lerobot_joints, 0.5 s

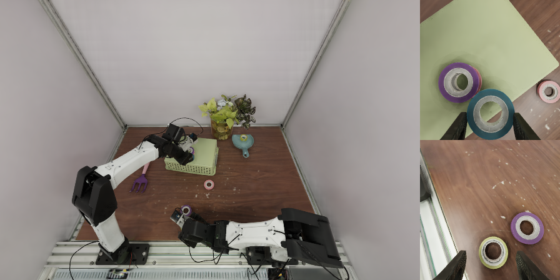R joints 81 86 37 1 13 15, 94 55 57, 32 62 -72, 88 -48 -1, 57. L joints -29 108 90 -44 7 15, 399 62 135, 35 -34 -87, -71 -70 -1, 53. Camera -53 -65 796, 65 1 -76, 0 -100 -1
{"right_j1.pos": 80.7, "right_j2.pos": 85.8, "right_j3.pos": 37.1, "right_j4.pos": 1.2, "right_j5.pos": 13.0, "right_j6.pos": 15.3, "right_grip.pos": 58, "left_j1.pos": -29.4, "left_j2.pos": 107.9, "left_j3.pos": 89.6, "left_j4.pos": -43.7, "left_j5.pos": 7.5, "left_j6.pos": 14.6, "left_grip.pos": 54}

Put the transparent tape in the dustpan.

{"right_j1.pos": 81.0, "right_j2.pos": 85.2, "right_j3.pos": 37.1, "right_j4.pos": 2.9, "right_j5.pos": 15.4, "right_j6.pos": 15.6, "right_grip.pos": 58, "left_j1.pos": -28.6, "left_j2.pos": 107.5, "left_j3.pos": 91.3, "left_j4.pos": -44.3, "left_j5.pos": 9.2, "left_j6.pos": 15.6, "left_grip.pos": 12}
